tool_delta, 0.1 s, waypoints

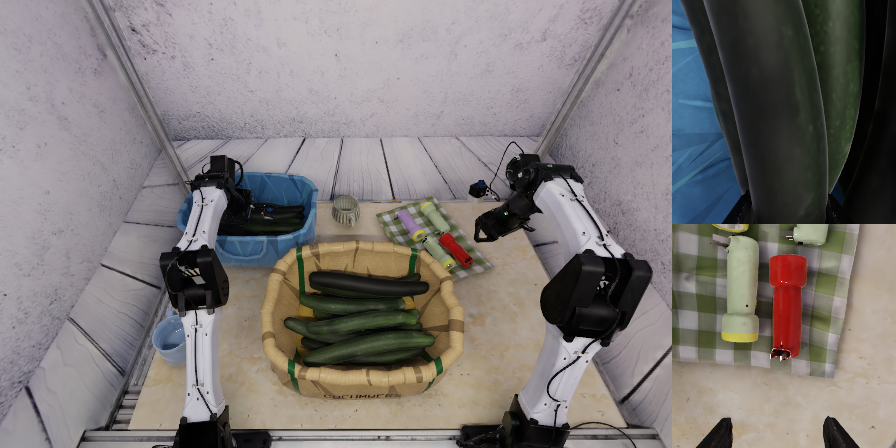R 393 627 517, -12 97 22, 89 1 45, 48. L -280 694 658, 9 88 47, -17 47 -86, 34. Camera 803, 0 75 66, 100 1 0

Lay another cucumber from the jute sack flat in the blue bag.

R500500500500499501499 L512508515499509501490
